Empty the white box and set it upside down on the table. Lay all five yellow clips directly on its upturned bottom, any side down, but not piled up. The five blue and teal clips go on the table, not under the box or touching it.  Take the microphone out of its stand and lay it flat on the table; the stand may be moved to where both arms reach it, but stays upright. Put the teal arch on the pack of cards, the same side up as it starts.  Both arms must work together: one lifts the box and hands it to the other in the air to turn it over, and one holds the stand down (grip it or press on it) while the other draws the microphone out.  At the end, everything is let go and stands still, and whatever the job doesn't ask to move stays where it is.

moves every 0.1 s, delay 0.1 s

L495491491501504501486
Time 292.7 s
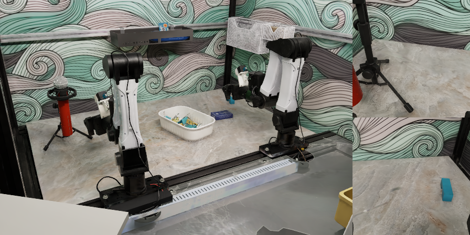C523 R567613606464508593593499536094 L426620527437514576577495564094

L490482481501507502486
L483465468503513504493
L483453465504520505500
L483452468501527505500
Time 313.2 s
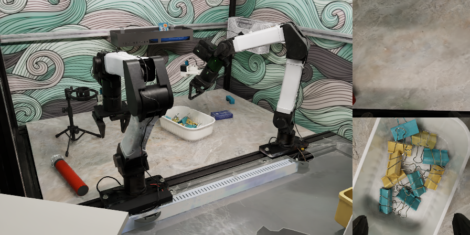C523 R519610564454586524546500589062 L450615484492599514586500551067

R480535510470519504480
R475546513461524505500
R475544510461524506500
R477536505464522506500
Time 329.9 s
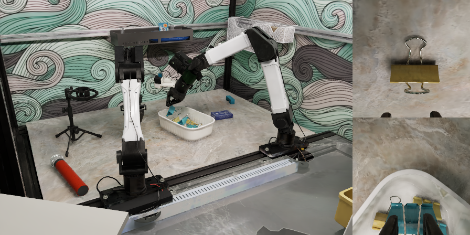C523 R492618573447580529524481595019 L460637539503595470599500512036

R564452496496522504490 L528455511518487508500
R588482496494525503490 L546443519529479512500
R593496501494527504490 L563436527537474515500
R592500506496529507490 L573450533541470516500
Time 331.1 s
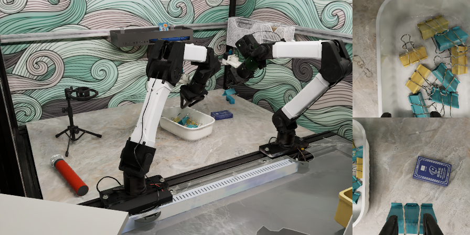C523 R558601577459570558580497560019 L511618555465587535576505565036

R502505494497501500490 L495486508509493501500
R502503495 L497488507507495500500
R502502496 L498488506506497500500
R502502496 L499490505504498500500
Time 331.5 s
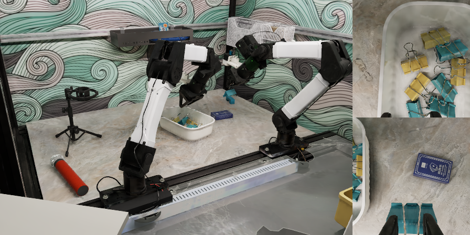C523 R558602576459572557581499559019 L510617557461584537571502570036

R502501496 L499493503
R501500498 L500495501
hold
hold
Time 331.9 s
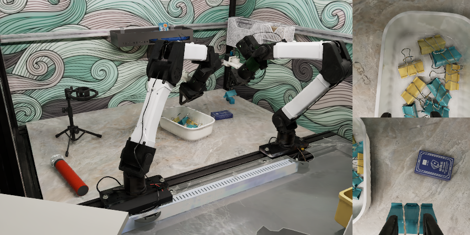C523 R559602575459572556581500559019 L509615558461583539570500571036

hold
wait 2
R505520500 L495513504
R511539500 L490525508500499500500
R516560501499500500490 L481546515499498500500
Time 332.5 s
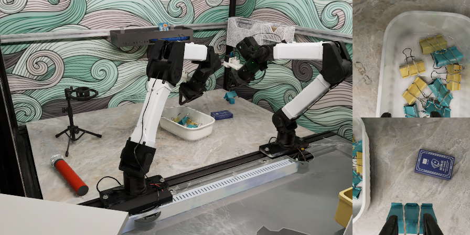C523 R560606574460573556581500559019 L509616558460583539570500572036

R516563505 L476559521499498500500
R502553514505498503490 L478562525
R489541522507496504490 L482561525498501500500
R481524526509496506490 L489549522
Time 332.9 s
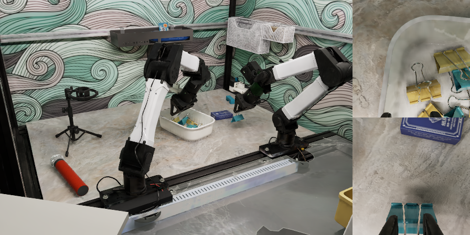C523 R567631572465579551583500556019 L499631562457583535566503575036

R481517526510497506490 L494538519500503498500
R486503520510498506490 L498528513500503498500
R494503509505498503490 L500523508499503498500
R499503503502498500517 L502520503498503498500
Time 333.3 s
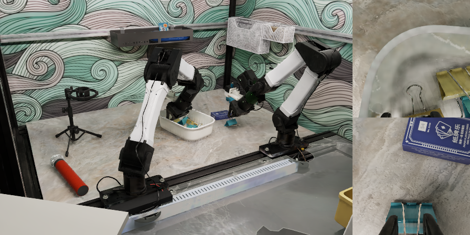C523 R562638578461574555582501558020 L495639568456583536566502575036

R501503501501498499517 L503517500498503499500
R501503501500498499515 L503516498497503499500
R501502501 L503515497497502499500
L503515496497502499500
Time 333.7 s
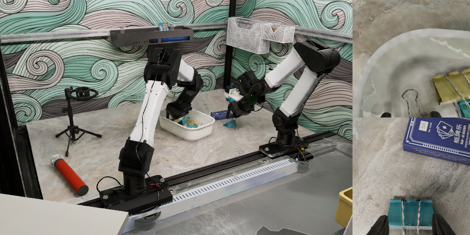C523 R562638578460573555581501558035 L495640569457582537567501575036

L503515496497502499500
R500488499 L502514496497502499500
R502478497 L502510498
R510476486 L502504500499501499464
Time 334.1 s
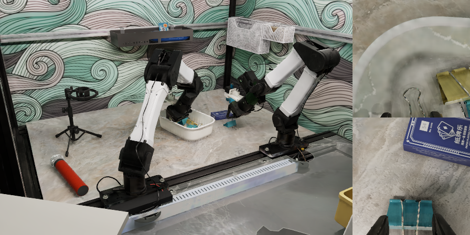C523 R563638578459573555580500559035 L495643569458583536567502574036

R517477478 L501501500499500500464
R521488471 L500500498499500500482
R524501468496501497500 L499501496498500501482
R522513469493501495500 L504487495500500500482
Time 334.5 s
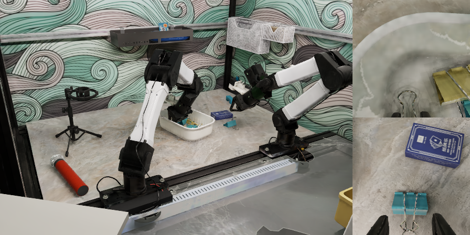C523 R566628574456567560580500559035 L496644569459584537568501574019

R519515474492501494500 L509475492
R498499486490498491500 L512455491503502499490
R479486495487495487500 L514436493506502498490
R455468505485491484500 L516416497511504496490
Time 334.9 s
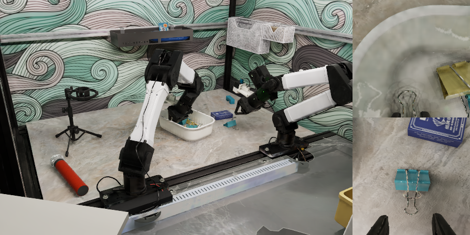C523 R568629567458573554578500562035 L497643567458584534569505573019

R442455514486491484500 L515401503515504494490
R435464515486491483509 L499409492512508493490
R436479511485491481509 L483423477508513494490
R437491508484491479505 L465453457499518496490
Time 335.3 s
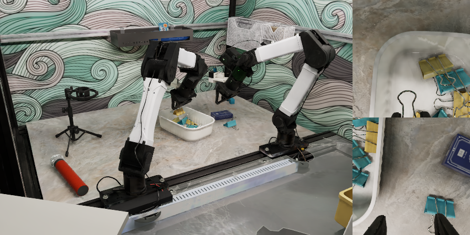C523 R548619572463585538569498573039 L500624566463583542572497570019

R438496506483491478500 L453475450495520497490
R439496505483490478500 L450488451493522497490
R442495503482489477500 L454493453493524496490
R456496498483490478500 L463491460496525495490
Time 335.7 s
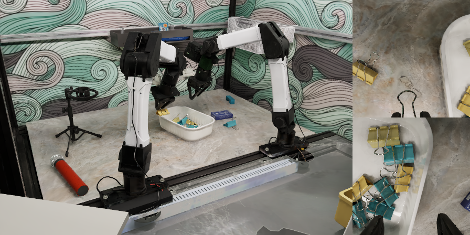C523 R518616581476595520558497581043 L482617545472589536583503556019

R470498492484490479500 L468489465498524495490
R498501483487493482500 L484487483501519496490
R515501479490496485500 L497486497504513498490
R524501478492498487500 L506487506506509498490
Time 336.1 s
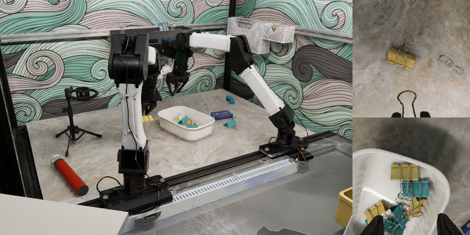C523 R501615585485598510550499586043 L470618532482593532591503542019

R518499483494499491500 L507488506506505498490
R511497488496499494500 L505488506506503499490
R507497490497499496500 L504487506507502499490
R505498492498499497500 L503487506507501499490
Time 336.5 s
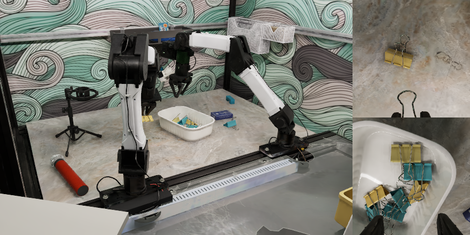C523 R505615582491599506550500587043 L471618532484593532593503537019

R504502494498500497500 L503489505506500499490
R503502497 L502494503503500499490
R502502500
hold
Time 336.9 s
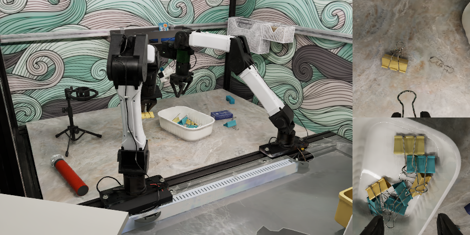C523 R506615580494600504549500587043 L472615534486592537593500536019

R499501501
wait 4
R499511501 L495517496
R499522501 L491533491
R499540500 L489551484498500501490
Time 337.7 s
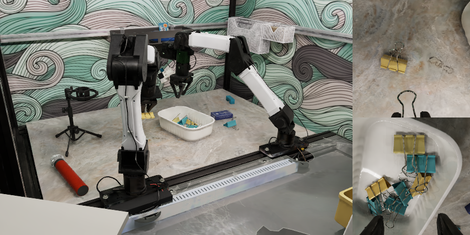C523 R506617580495600503549500587043 L472617533486592537593500536019

R497545501501500502500 L487555483
R493538504502500504500 L493545489504501500490
R488529506504500506500 L499537493506501500490
R486521507504500507500 L503526501508501500490
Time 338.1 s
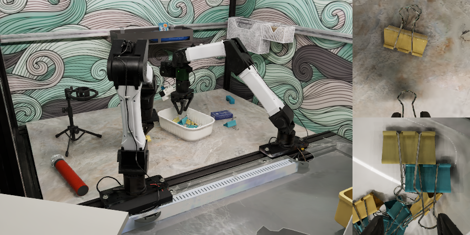C523 R508635579501600499549500587043 L469637523485594530593503536019

R490524505503500505500 L503521505508501500490
R494521502502500503500 L502511508506500500490
R496518501 L501505507504500500490
R498513500 L500502505502500500518
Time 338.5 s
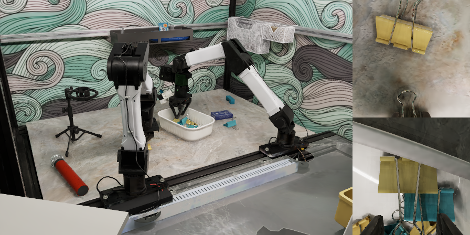C523 R505640580496600502549500587043 L469643523486593535593501536019

R499509499 L500503502501500501518
R501507498 L500504500500500501516
R502507498 L499504498
R502507497 L499505497
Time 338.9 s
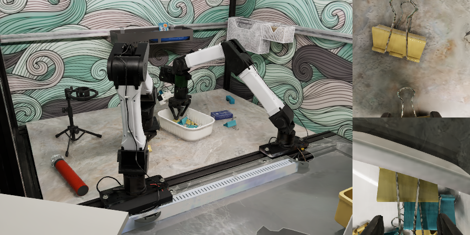C523 R505641581495600503549500587043 L469643525486592538593499535035

R503507497 L498505496
R503506497 L500484498498501501500
R502503498 L501464500499502501500
R500501499500500500460 L514444507501519505500
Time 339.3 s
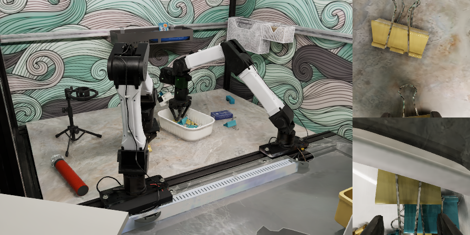C523 R505643580496600502549500587043 L469643523486593535594501535036

R500500500500500500460 L527431515503535508500
R501500500500500500478 L541438516502551511500
R501500500500500500486 L548449515499559514500
R501486500500500501486 L555467515498564516500
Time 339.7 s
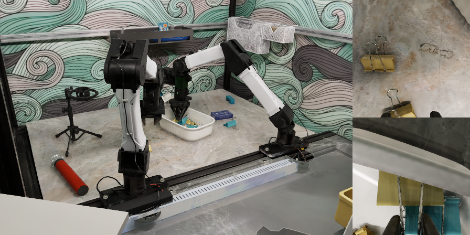C523 R505643580496600502549500587015 L478625530492589544600507504036

R501471500500500501486 L561479518498567516500
R500447500502502504490 L564490521498568516500
R499424501504504507490 L565492522499569516500
R499405501506507511490 L565488523501568514500
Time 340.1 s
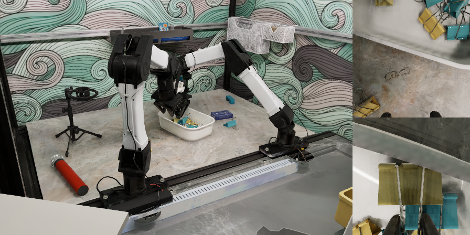C523 R505639580496600502549500587015 L496619538506590543580521444036

R500391501508509514490 L565486524503568513500
R521400500507513512490 L556487519502559511500
R544418498505517509490 L548490513501551509500
R571450498502521503490 L529494503499535506500
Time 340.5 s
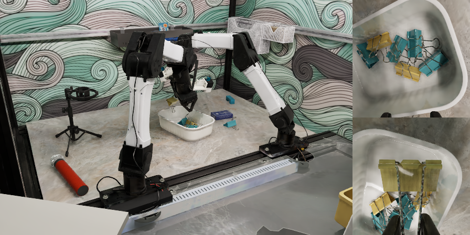C523 R503617581486599508555501583015 L513617547517591538536530411036

R585473501500523500490 L515495496499522503500
R588486505500524500490 L505496492498512501500
R583489508502524501490 L504495494498507499500
R578487509504523502490 L504494496498504498500
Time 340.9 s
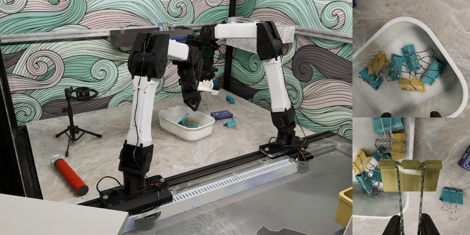C523 R529608578490599507571502570015 L520616549521592533509532406036

R577486509505522502490 L505494497499503497500
R579487508505522502490 L504494499499502497500
R581489506505521501490 L503496500
R574490505504519500490 L502496500
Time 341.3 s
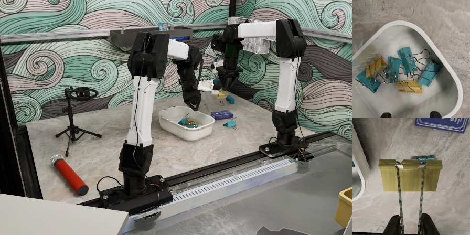C523 R555608579493599508587502550015 L520616548522593531506530405036

R567491504504515499490 L501498500
R542492502503508499490
R522493499503501499490
R506492498503497499490
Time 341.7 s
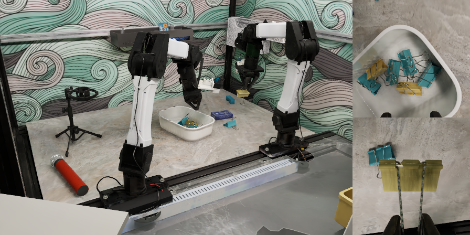C523 R578607581496599511596501528015 L521615547524592530505530405036

R503492498503497500490
R503491499503498500490
R503491499503498500490
R503492499503498500490
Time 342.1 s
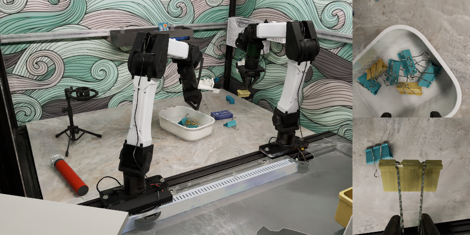C523 R579607581496599510596501529015 L521615547524592530505530405036

R502494500
R501496501
R501499501
hold
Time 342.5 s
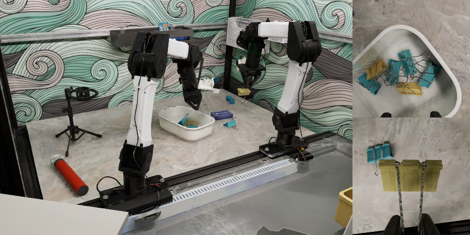C523 R579605580495599513595501531015 L521615547524592530505530405036

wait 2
R505519501 L505513504501491500491
R510539501 L509525509501482500491
R516563500 L512537513501475500495
R517573504500500501490 L515545514500471500500
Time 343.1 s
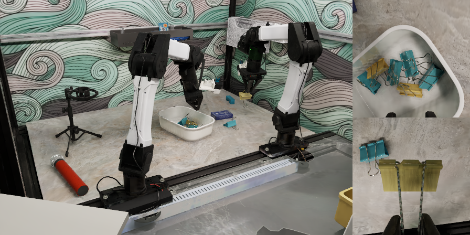C523 R582613578497599510595500530015 L523617548522592533513531406028

R507567517503499502490 L509544516500476500500
R497558528506498503490 L504537517501483500500
R490547531507498503490 L501533518502489499500
R490541526506498503490 L501534518502493500500
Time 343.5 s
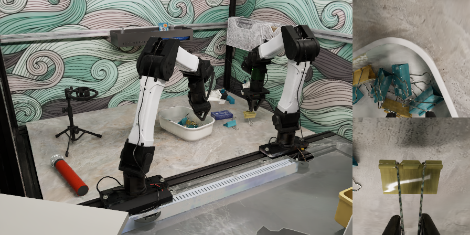C523 R586633580499600507596499529015 L527630551515593534529529409028

R493526517505499503490 L502535517502496500500
R495515511503500502490 L501535515501497500500
R496507506502500502522 L499527512501497500500
R497506502501500501522 L498520510501497500500
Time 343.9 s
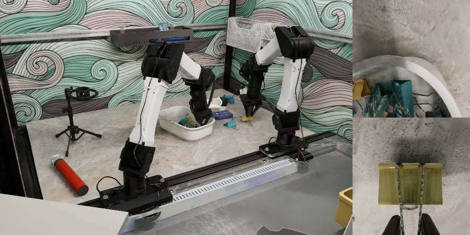C523 R585640584497599512595499530017 L529639555515592535531530410028

R498502500500500501518 L496513507501497500500
R499499498 L496510505501497500500
R500494497 L495509503
R500489497 L495509502
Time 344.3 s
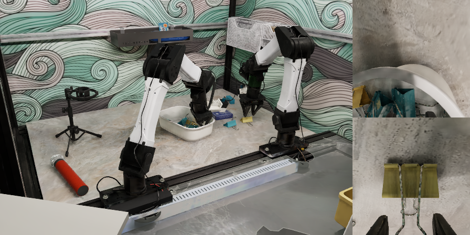C523 R585640585497599513595499530035 L530640557515592537532531410028

R499485498 L494510501499497501473
R498482500 L494510501499497501473
R498482501 L494509500499498502490
R498484500 L496516490494499502500
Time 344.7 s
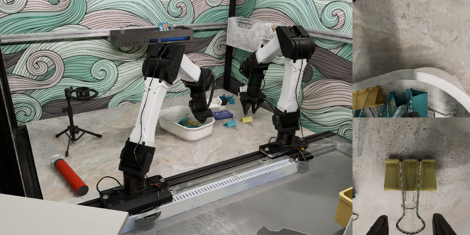C523 R585637585497599513595499530035 L529638560515589542534535413002

R499486499 L495503482493500502500
R499487499 L493489477494500502500
R499489499 L490470478494501502499
R498489499 L488451480495501502499
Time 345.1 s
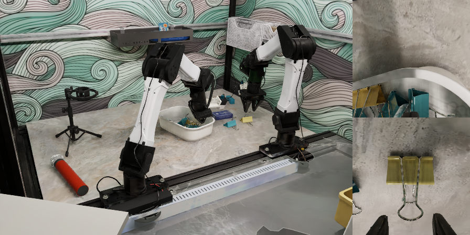C523 R585635585497599512595499530035 L528638559514590541535534413001

R485479494497494503500 L489432488
R473468490495488504500 L493415500503503498499
R454457482492480507500 L493404505507503496499
R444456473488476508500 L490403504507503496499
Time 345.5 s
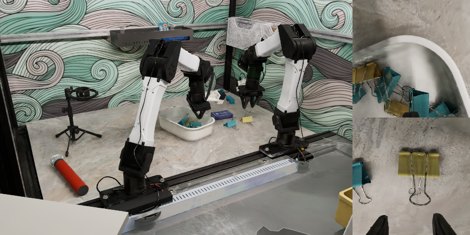C523 R582630585497599511594500534035 L526631554511594532533527410001

R437468463484474508505 L482420480507505496499
R435482457481473506505 L475437457507507496499
R433493455480474505500 L468460432507510497499
R432495456481474506500 L468472426509511495499
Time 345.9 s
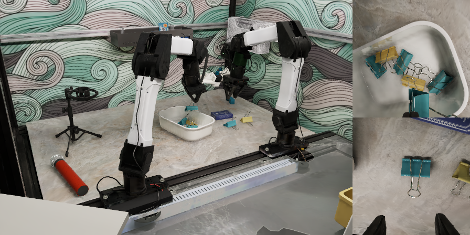C523 R559617578486599500578511561040 L519611548514593535532529410001

R432494460482475507500 L471481428511511494499
R434493462483476507500 L474483434513511492499
R444493466485479506500 L479483444515510492499
R454494469486482505500 L482483451515510492499
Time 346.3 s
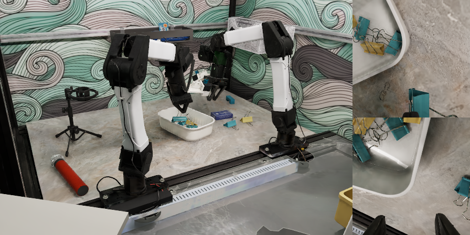C523 R537616568483597482558524578040 L507611520519592534525529408001

R475496477489489503500 L492482474513508493499
R489498484492495501500 L500482493510506495499
R498499488494498500500 L505484505508504496499
R499499491495499499500 L505486506507503497499
